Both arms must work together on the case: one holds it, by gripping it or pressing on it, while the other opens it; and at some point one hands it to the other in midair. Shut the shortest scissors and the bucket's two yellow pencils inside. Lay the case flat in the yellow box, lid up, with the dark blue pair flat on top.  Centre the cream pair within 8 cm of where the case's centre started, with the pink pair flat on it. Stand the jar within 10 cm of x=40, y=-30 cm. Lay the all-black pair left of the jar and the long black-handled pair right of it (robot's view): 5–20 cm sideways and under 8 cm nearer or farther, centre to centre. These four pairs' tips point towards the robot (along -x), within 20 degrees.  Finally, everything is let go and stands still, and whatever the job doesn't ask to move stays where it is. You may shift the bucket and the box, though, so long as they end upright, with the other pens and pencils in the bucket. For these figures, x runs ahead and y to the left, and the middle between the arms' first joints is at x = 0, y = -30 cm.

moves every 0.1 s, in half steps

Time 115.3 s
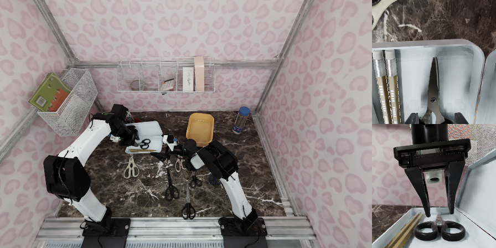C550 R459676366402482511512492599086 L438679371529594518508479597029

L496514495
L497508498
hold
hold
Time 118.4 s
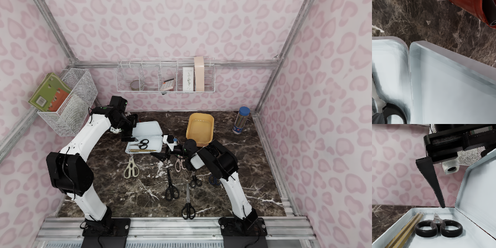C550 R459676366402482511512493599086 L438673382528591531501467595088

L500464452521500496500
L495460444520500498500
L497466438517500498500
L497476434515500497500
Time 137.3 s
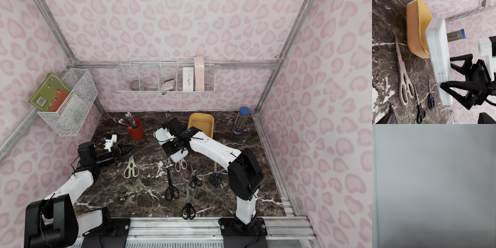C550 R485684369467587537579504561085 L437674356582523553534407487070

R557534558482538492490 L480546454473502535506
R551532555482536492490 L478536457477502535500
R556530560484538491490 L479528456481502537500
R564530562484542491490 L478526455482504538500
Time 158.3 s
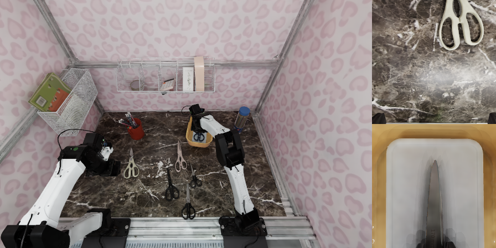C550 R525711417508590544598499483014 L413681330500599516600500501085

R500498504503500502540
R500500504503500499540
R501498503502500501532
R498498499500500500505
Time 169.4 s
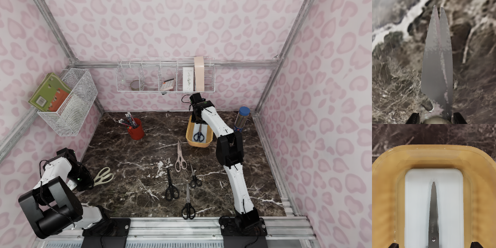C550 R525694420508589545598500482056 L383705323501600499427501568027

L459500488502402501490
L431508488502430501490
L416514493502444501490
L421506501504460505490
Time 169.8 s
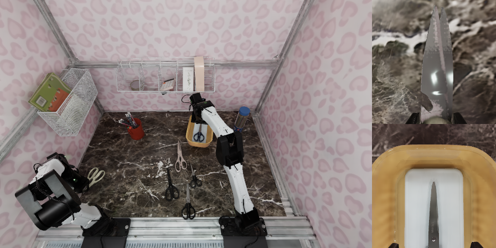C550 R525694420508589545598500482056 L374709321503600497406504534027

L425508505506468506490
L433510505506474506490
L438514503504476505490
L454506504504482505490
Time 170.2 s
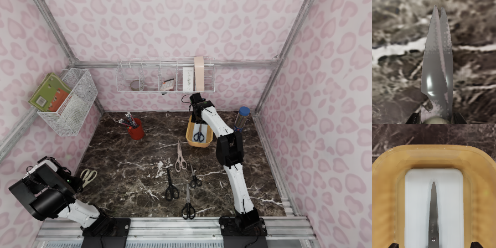C550 R525694420508589545598500482056 L365712320503600498402503522027

L469508505504490505490
L481510505504494505490
L485514503502496504490
L489516498
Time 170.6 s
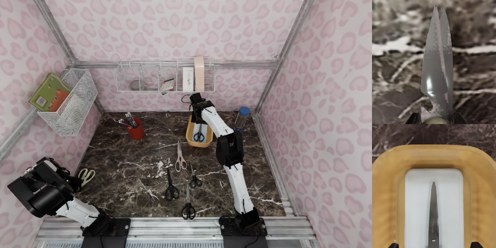C550 R525694420508589545598500482056 L362715322501600500402501519027

L496512495
L500512493
L500512493
L501516491
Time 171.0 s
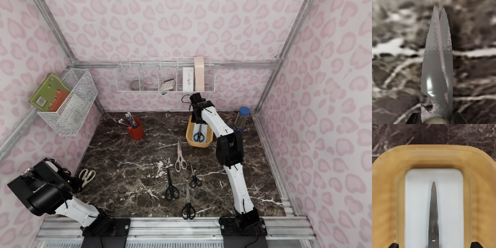C550 R525694420508589545598500482056 L361718322500600500402500518027

L501516491
L501510491
L500504493
L500500493
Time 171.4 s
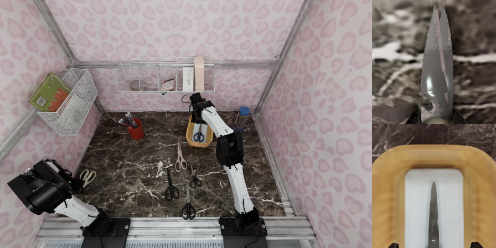C550 R525694420508589545598500482056 L361720322500600501402500518027

L501500491
L502498489
L503498490499496497540
L503498490499498497540
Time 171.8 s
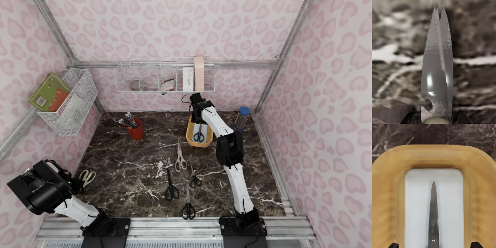C550 R525694420508589545598500482056 L361720322500600501402500517049

L506498494499498497533
L506498494
L505498496
L504498498
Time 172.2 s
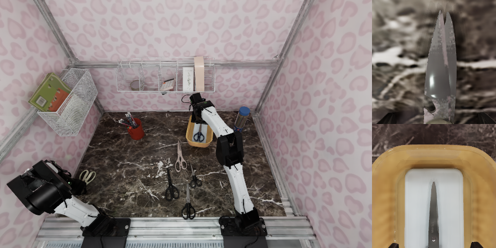C550 R525694420508589545598500482056 L361720321501600500401501517067

hold
hold
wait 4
R515496478497502501500 L499474495
R527492458495502501500 L498448487
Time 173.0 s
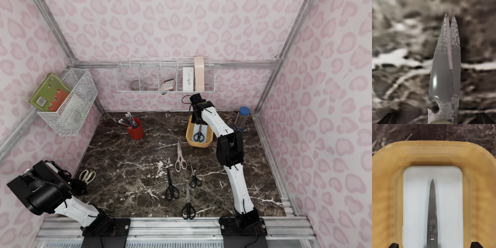C550 R526695420509589544598499482056 L362720321502600500401502517067

R540482438494502503500 L495438488
R544462440501502505500 L491436492
R537456452505502507500 L491450495
R534462453505502507500 L497458494500506500500
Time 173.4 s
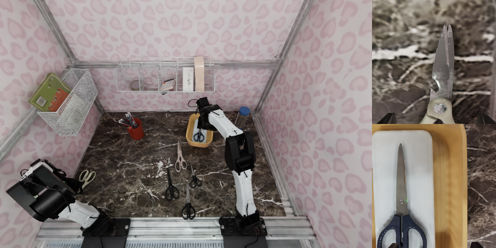C550 R534693406509592538598499480056 L361711318501600500401501514067

R532472449501502505500 L497456494500506500500
R531484446 L495456497501508503500
R533482447498500503500 L516464512501522503500
R532480449500500504500 L542474524501538503500
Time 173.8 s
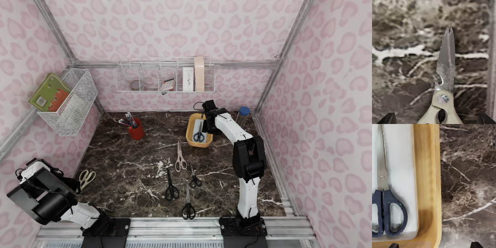C550 R540691397509593536598499478056 L362706317502600500401502515067

R521484468 L564482533501550503500
R510488487 L577492535502556501500
R498494503 L577498531500556500500
R496500502 L574500531500554500500
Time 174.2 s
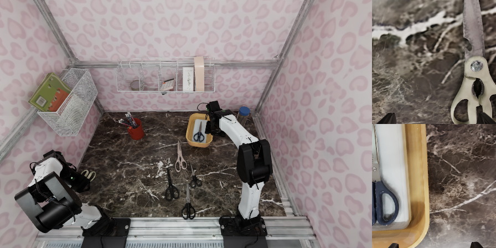C550 R543689393508593536597501477056 L375704323501600501410501543067

R496500502 L572498535502554501500
R496500502 L574498536502554501500
L574498536502554501500
L575500534501554503500
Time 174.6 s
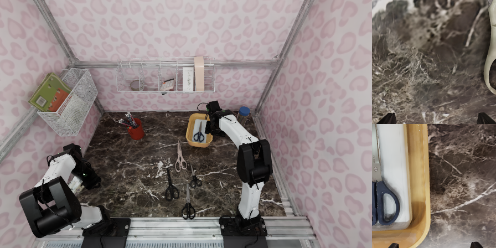C550 R543688393507593537598501478056 L388704329501600501425500566067

L573500533501554503496
L573498533501552503500
L571498534502552504500
L570498535502552504500
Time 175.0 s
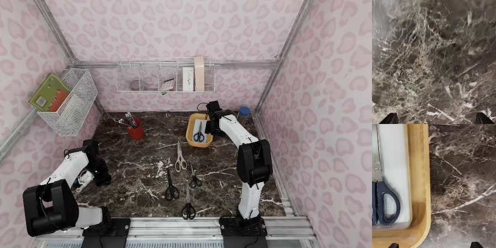C550 R543688393507593537598501478056 L401704333502600500446501584064

L568498539502552504500
L567496543502552504500
L568496551505554503500
L569496553507554504500
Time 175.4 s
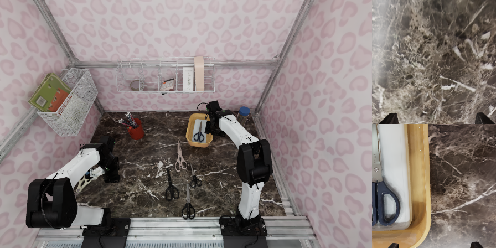C550 R543688393507593537598501478056 L412704336502600499468501595064

L570496554507554504500
L572496555507554504500
L573496558507554504495
L574496556507554504495
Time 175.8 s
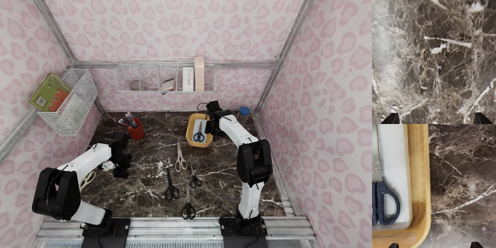C550 R543688393507593537598501478056 L426704342502600499497501600061

L574498556507556504500
L575498555507556504500
L576498556509556505500
L577498554509556505500
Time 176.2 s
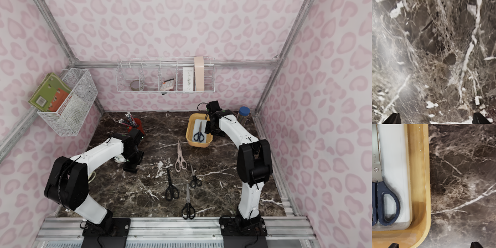C550 R543688393507593537598501478056 L437704347501600500521500598060

L577500554507558504500
L578500552507558504500
L578502549506558506500
L578502545504560505500
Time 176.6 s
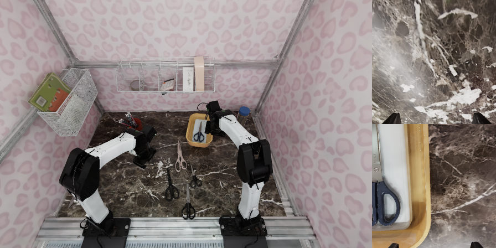C550 R543688393507593537598501478056 L451703354502600502549497587060

L578502545503560506500
L576504544503560506500
L577506542503560506495
L578506540503560506495
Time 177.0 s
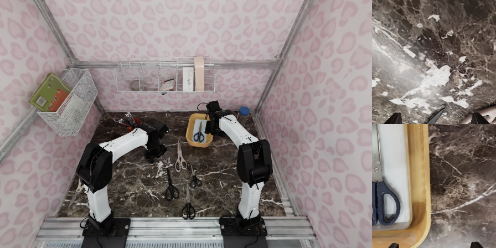C550 R543688393507593537598501478056 L464703360502600503571497571056

L578506540503560506500
L579506539503560506500
L577508538502560508500
L574510536502560508500
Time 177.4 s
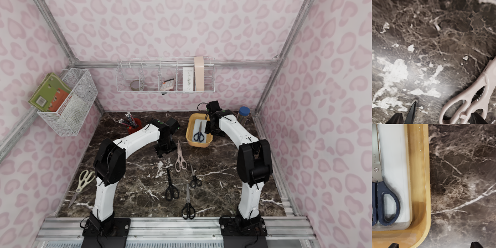C550 R543688393507593537598501478056 L477702367502600504587496550055

L551512525502546508500
L542514520502542508500
L537512517502536508500
L543512522503536506500
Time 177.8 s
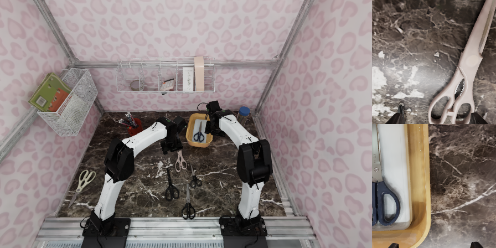C550 R543688393507593537598501478056 L484702369502600504594497533055

L542514520503532506500
L527516513500526507500
L524516511500522507500
L519516511501520505500
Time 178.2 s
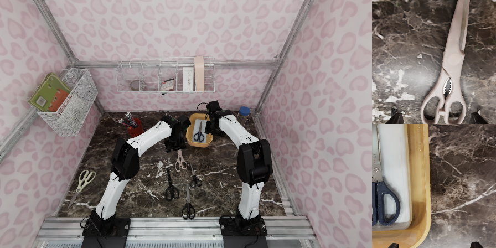C550 R543688393507593537598501478056 L487702371501600503597498524055

L524516514502520504500
L525518512504520505500
L529518514504520505500
L528518512502520504500
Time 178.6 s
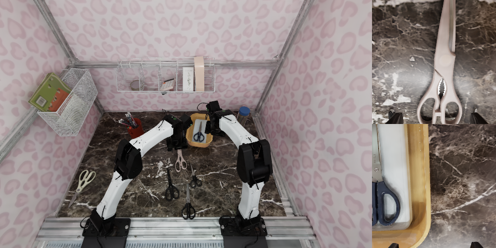C550 R543688393507593537598501478056 L489701372501600503598498519055

L522518510502516504500
L514518508502512504500
L510518506502510504500
L512518507502508504500
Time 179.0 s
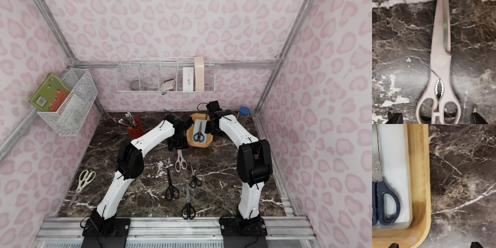C550 R543688393507593537598501478056 L490701372501600503599499516055

L513518510502508504500
L513518510503508502500
L510518506503506502500
L507512504
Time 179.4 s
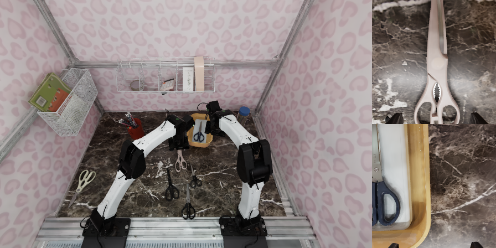C550 R543688393507593537598501478056 L492703373500600504599500513055

L504508505
L501508503
L499506502
L498504499
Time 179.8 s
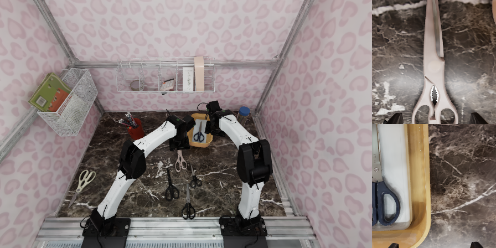C550 R543688393507593537598501478056 L492704373500600505599499512055

hold
hold
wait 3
L500516504496500500500
L499534509494500499500
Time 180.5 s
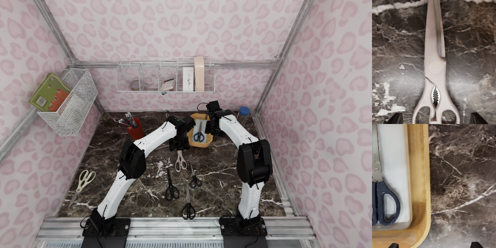C550 R543688393507593537598501478056 L492704373499600505599500512055

L498554511491500499500
L503560511492500498500
L500552512493498496500
L499542509496498495500
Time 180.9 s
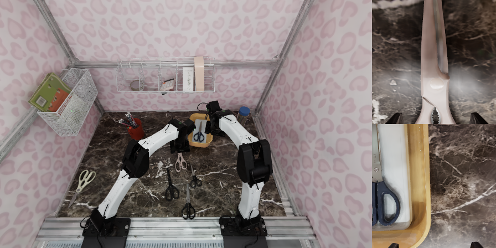C550 R543688393507593537598501478056 L492713374498600501599502512055

L500534507496500495500
L501530505
L504526505
L501522503
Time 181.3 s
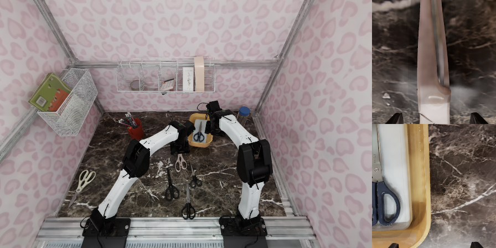C550 R543688393507593537598501478056 L492717374499600500599501512055

L501522503
L499522502
L499524502
L499524502
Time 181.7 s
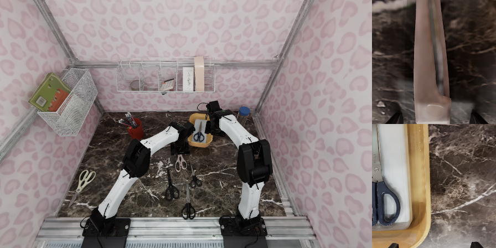C550 R543688393507593537598501478056 L492719374499600500599501511055

L499518502
L497516501
L496516500
L496516500
L497516498
L496516500
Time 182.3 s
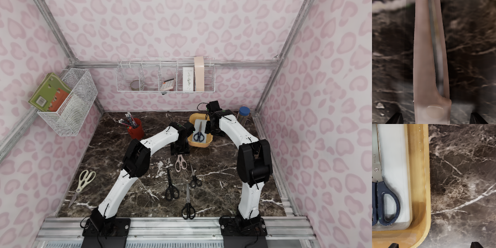C550 R543688393507593537598501478056 L492720374500600500599500511055

L496516500498498499460
L497516498497498501460
L495516497497498501464
L495516497497498501474
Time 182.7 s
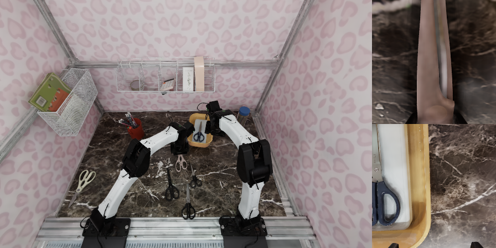C550 R543688393507593537598501478056 L492720374500600500599500512027

L495516497497498501474
L495516497497498501474
L497516498
L495516497
L495516497
L495516497
L495516497
L495516497
L495516497
L495516497
L495494497
L495470497
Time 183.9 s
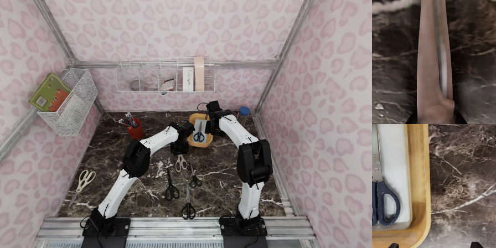C550 R543688393507593537598501478056 L492720374500600500599500512027

L497456498
L497442501
L496430500
L489428496498496499490
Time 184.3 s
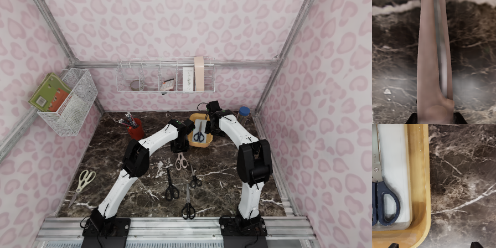C550 R543688393507593537598501478056 L493714375500600500599500512027

L461442480497484501490
L437452468498474499490
L422454464501466498490
L428436477510460490490
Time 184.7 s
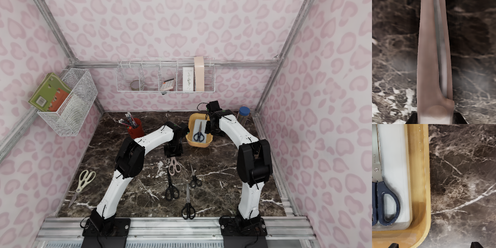C550 R543688393507593537598501478056 L481716366493599491598509520027

L440428491520458486490
L444432489520458486490
L442442488516458488490
L438450483515456490490
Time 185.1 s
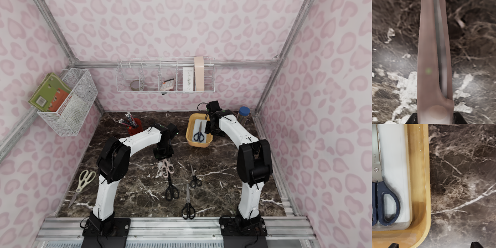C550 R543688393507593537598501478056 L469711361496600494592506539027

L437454482512458491490
L434454478512456491490
L435454481514458492490
L436456479514458492490
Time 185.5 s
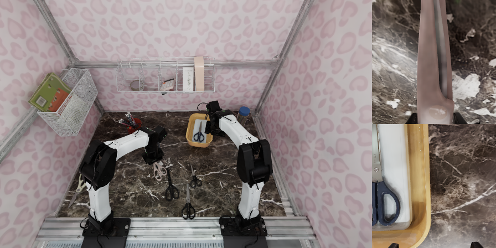C550 R543688393507593537598501478056 L456710355497600494583506556027

L434458478511458493490
L431460476511458493490
L432462474510458494490
L431462472510460494490
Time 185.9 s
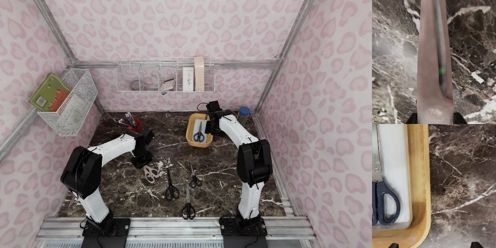C550 R543688393507593537598501478056 L445708350498600495571505570027

L431464472510460494490
L431466472509460496490
L430468469509460496490
L430470469509460496490
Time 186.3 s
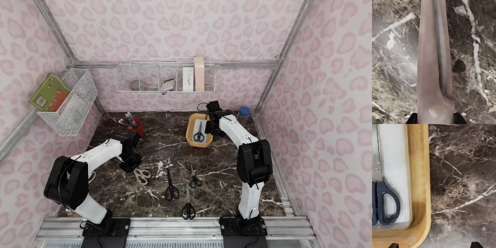C550 R543688393507593537598501478056 L431706344499600496554504584027

L429472466508462498490
L428472465506462497490
L427472463506462497490
L428474461504464498490
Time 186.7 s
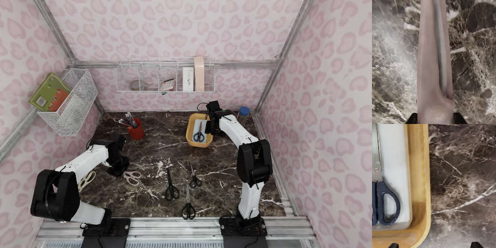C550 R543688393507593537598501478056 L418705339500600498536502593027

L427474458504464498490
L428476456504466498490
L431478456503468499490
L434478455503470499490
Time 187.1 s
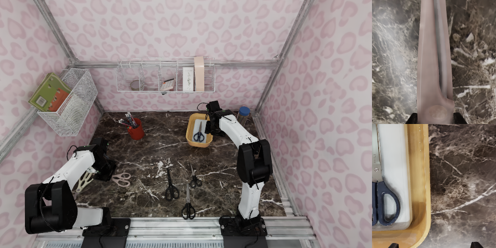C550 R543688393507593537598501478056 L405704332500600499515501599027

L434478458503472499490
L458480469503436499490
L483482481503400499490
L502484492503370499490
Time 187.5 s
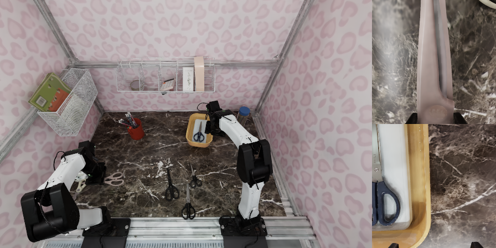C550 R543688393507593537598501478056 L397703329500600498481502598027

L506484494503350499490
L485486494505376499490
L466488492505406499490
L438492492505428499490
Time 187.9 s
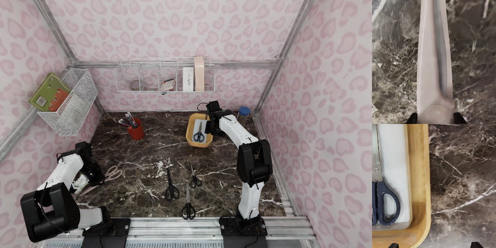C550 R543688393507593537598501478056 L394703327500600498431501572027

L425494494507440500490
L443494502507462500490
L439490509509466501490
L430486513511464502490
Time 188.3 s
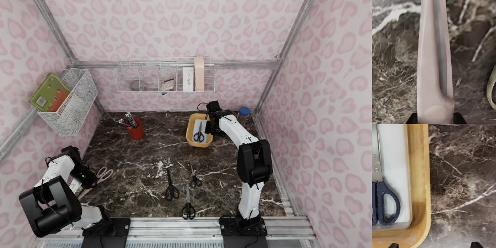C550 R543688393507593537598501478056 L385705325502600498418503557027

L439484513511470502490
L433484512511468502490
L429484512511466502490
L439484513511470502490
